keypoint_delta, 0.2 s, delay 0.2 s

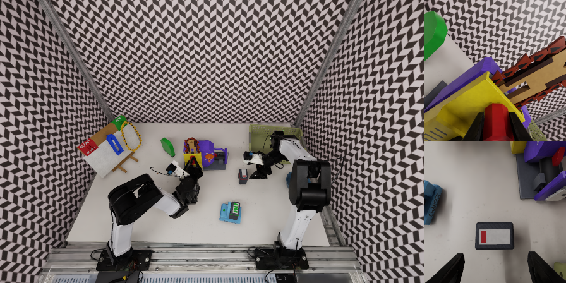R 179 782 460, -61 79 0, -1 0 100, 74. L -97 741 487, -3 0 100, 59 -81 2, 26. Camera 878, 0 78 63, 100 0 0

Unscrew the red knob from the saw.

R500500500500500495500500504 L501500499466506500533500502
